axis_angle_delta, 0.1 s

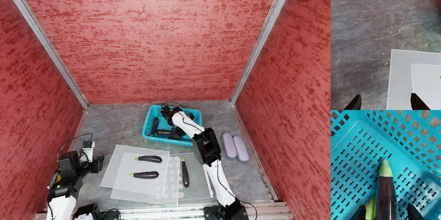R 446 -145 57, 20 -38 -90, -86 -52 2, 46. L 251 317 155, 75 -6 -66, -8 -100 0, 56. Camera -62 -28 881, 64 -1 -77, -4 -100 -1

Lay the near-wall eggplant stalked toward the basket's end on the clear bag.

right position: 0.7 -0.9 -1.9; rotation: -0.76 -0.63 -0.14 4.1; gripper: 4.5
left position: 0.0 0.0 0.0; rotation: 0.15 -0.65 0.75 0.1; gripper: 5.6
